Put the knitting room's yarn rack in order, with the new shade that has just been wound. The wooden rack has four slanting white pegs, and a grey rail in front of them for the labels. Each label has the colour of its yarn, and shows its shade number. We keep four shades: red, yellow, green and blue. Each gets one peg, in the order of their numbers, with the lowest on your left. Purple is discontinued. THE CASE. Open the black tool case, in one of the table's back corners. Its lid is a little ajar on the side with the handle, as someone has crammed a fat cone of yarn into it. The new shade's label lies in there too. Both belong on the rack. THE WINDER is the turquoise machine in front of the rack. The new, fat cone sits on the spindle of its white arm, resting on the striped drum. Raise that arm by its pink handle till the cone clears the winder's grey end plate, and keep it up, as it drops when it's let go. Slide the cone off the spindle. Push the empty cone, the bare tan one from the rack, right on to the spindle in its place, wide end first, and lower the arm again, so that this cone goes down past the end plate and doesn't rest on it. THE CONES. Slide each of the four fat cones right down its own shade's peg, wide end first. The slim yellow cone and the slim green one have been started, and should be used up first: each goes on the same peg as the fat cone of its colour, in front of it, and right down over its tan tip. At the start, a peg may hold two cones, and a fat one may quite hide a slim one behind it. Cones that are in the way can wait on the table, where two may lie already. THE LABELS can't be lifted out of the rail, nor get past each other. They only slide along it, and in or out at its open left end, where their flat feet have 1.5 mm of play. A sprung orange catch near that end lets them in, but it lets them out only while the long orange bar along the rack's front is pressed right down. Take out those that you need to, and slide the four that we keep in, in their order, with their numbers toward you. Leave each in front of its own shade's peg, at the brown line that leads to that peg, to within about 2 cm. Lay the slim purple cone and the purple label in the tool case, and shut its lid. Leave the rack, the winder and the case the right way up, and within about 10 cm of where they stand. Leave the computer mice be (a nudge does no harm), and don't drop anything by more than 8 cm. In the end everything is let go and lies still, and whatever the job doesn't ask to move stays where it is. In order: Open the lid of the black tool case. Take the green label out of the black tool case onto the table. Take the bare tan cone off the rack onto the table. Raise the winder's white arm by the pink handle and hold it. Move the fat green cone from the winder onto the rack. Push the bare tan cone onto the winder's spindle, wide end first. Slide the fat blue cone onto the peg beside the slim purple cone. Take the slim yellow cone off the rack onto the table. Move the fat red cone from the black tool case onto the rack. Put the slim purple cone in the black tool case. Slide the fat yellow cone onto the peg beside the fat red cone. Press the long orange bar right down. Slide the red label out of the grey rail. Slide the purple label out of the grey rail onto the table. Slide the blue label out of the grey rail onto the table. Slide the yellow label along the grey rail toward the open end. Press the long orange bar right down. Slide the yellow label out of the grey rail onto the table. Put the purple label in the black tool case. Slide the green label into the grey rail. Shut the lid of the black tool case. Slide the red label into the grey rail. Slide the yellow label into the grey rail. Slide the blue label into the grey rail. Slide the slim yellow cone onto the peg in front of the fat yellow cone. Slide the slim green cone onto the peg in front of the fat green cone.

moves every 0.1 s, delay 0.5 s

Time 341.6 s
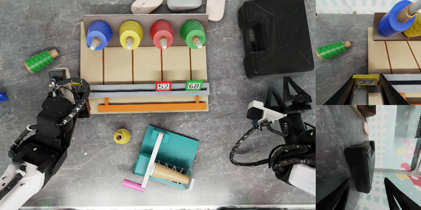C584 R592662286488524596506403525072 L448667286496565576600503503049

L544504496
L548503497
L554501498
L558498498
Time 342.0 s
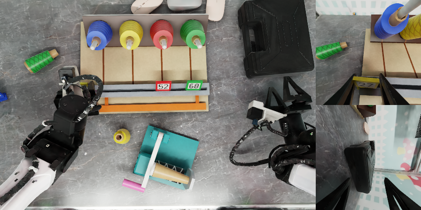C584 R592662286488524596506403525072 L453667287491564576600505507049

L545502497
L532508496498497502500
L518511496497497504500
L511510496498498504500
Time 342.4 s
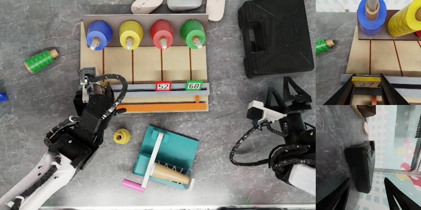C584 R592662286488524596506403525072 L470667287495566575600504504049

L503509496498498504500
L499508497498499503500
L497508497498499503500
L497508497498499503500
